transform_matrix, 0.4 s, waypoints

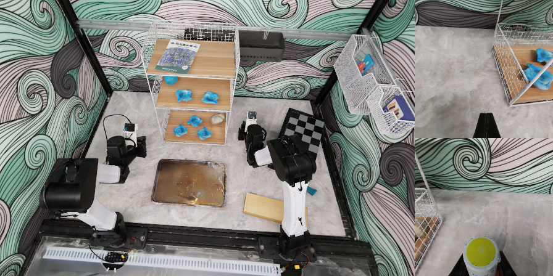R 526 -174 64, 96 6 -27, 6 -100 1, 28. L 388 286 87, 90 -19 -39, -16 -98 13, 0. Camera -132 -21 894, 56 3 -83, 6 -100 1
right matrix: 0.273 0.062 0.960 0.526 0.030 -0.998 0.056 -0.174 0.962 0.014 -0.274 0.064; gripper: 0.028
left matrix: 0.411 -0.156 0.898 0.388 0.053 -0.980 -0.194 0.286 0.910 0.128 -0.394 0.087; gripper: 0.000

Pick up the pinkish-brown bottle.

right matrix: 0.260 0.062 0.964 0.520 0.028 -0.998 0.056 -0.175 0.965 0.013 -0.262 0.088; gripper: 0.000
